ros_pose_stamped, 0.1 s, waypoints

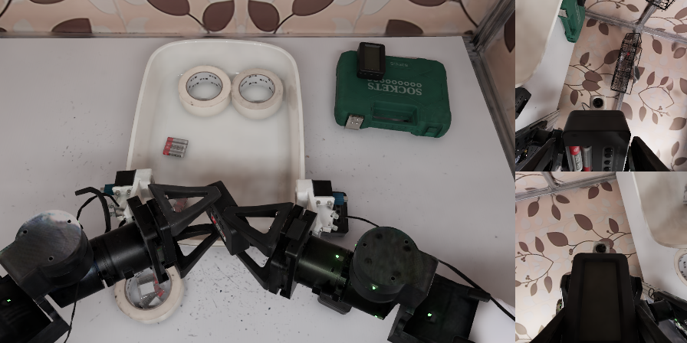R 177 4 243, 46 88 -13, -25 -1 -97, 55. L 201 37 237, 45 -88 -12, 26 0 97, 70. Camera 0 2 729, 47 -5 -88, -4 -100 4
right_pose: {position: {x: 0.1765, y: 0.0040, z: 0.2433}, orientation: {x: -0.706, y: 0.257, z: -0.086, w: 0.654}}
right_gripper: {position: 0.0547}
left_pose: {position: {x: 0.2007, y: 0.0367, z: 0.2367}, orientation: {x: 0.703, y: 0.260, z: 0.080, w: 0.657}}
left_gripper: {position: 0.0703}

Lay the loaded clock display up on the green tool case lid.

right_pose: {position: {x: 0.1748, y: 0.0032, z: 0.2415}, orientation: {x: -0.708, y: 0.257, z: -0.081, w: 0.653}}
right_gripper: {position: 0.0304}
left_pose: {position: {x: 0.1944, y: 0.0461, z: 0.2266}, orientation: {x: 0.702, y: 0.260, z: 0.075, w: 0.659}}
left_gripper: {position: 0.0706}
